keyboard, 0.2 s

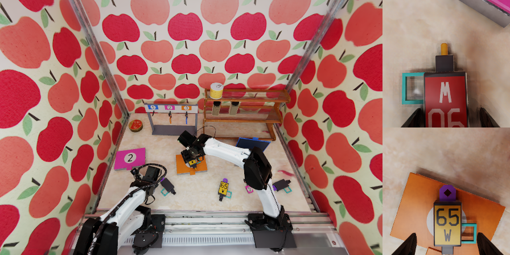R -3 797 451, -16 94 31, 89 0 46, 70. L -256 873 303, -34 87 36, 71 -1 70, 65. Camera 889, 0 77 64, 100 0 0

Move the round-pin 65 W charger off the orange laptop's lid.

R> a3 f9 w2
